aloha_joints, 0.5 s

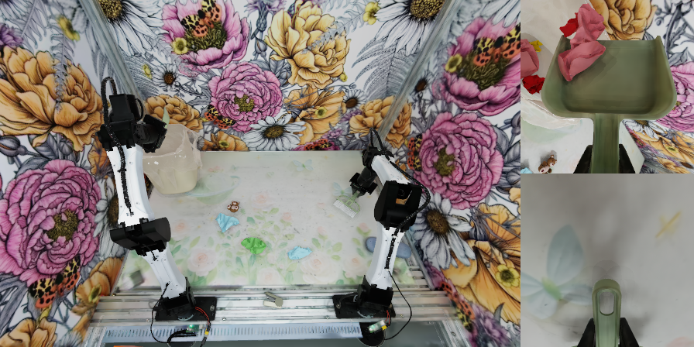R joints -12 132 114 -72 -1 33, 438 -394 48, 0 1 -100, -70 -71 -1, 18. L joints 15 112 146 -74 15 -53, 466 381 389, 78 -5 -63, 54 -46 71, 19. Camera -125 56 884, 64 -1 -77, -1 -100 0
[0.266, 1.954, 2.546, -1.293, 0.255, -0.931, 0.20, -0.215, 2.300, 1.983, -1.253, -0.014, 0.570, 0.19]

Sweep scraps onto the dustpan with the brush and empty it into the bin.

[0.293, 1.934, 2.487, -1.349, 0.224, -0.392, 0.00, -0.217, 2.331, 1.904, -1.226, -0.051, 0.576, 0.45]
